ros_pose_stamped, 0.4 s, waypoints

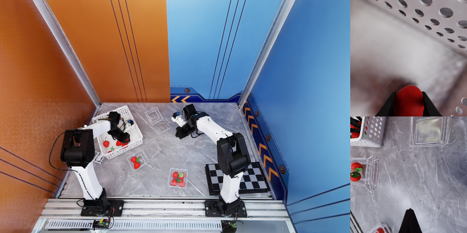R 365 -69 129, 12 54 -83, 62 -69 -36, 0. L 396 269 30, 18 -21 -96, -55 -83 8, 35. Camera -132 -66 892, 65 1 -76, 1 -100 -1
right_pose: {position: {x: 0.3648, y: -0.0688, z: 0.1295}, orientation: {x: -0.908, y: -0.302, z: -0.150, w: 0.247}}
right_gripper: {position: 0.0000}
left_pose: {position: {x: 0.3956, y: 0.2688, z: 0.0301}, orientation: {x: 0.950, y: -0.278, z: 0.119, w: 0.074}}
left_gripper: {position: 0.0351}

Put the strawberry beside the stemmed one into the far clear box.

right_pose: {position: {x: 0.3647, y: -0.0688, z: 0.1295}, orientation: {x: -0.908, y: -0.303, z: -0.150, w: 0.247}}
right_gripper: {position: 0.0006}
left_pose: {position: {x: 0.3743, y: 0.2738, z: 0.1379}, orientation: {x: 0.946, y: -0.288, z: 0.128, w: 0.072}}
left_gripper: {position: 0.0316}
